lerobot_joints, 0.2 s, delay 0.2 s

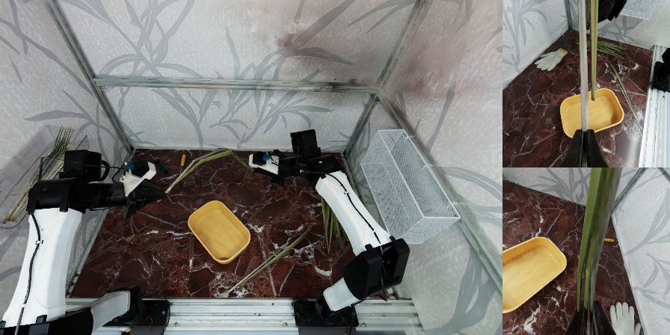R joints 18 90 90 -44 -42 -61, 355 -72 322, 30 80 -51, 91 -9 40, 6. L joints 7 68 85 -78 55 56, 237 195 358, 37 -78 -50, -90 -43 0, 6. Camera -109 -39 895, 64 -2 -77, 0 -100 3
{"right_j1.pos": 17.8, "right_j2.pos": 89.9, "right_j3.pos": 90.4, "right_j4.pos": -44.1, "right_j5.pos": -42.1, "right_j6.pos": -60.6, "right_grip.pos": 7, "left_j1.pos": 7.0, "left_j2.pos": 67.7, "left_j3.pos": 84.7, "left_j4.pos": -78.2, "left_j5.pos": 55.0, "left_j6.pos": 56.3, "left_grip.pos": 6}

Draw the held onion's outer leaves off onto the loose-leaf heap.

{"right_j1.pos": 8.4, "right_j2.pos": 89.9, "right_j3.pos": 99.0, "right_j4.pos": -52.6, "right_j5.pos": -28.8, "right_j6.pos": -59.9, "right_grip.pos": 5, "left_j1.pos": 18.2, "left_j2.pos": 67.0, "left_j3.pos": 90.3, "left_j4.pos": -83.4, "left_j5.pos": 51.0, "left_j6.pos": 57.3, "left_grip.pos": 3}
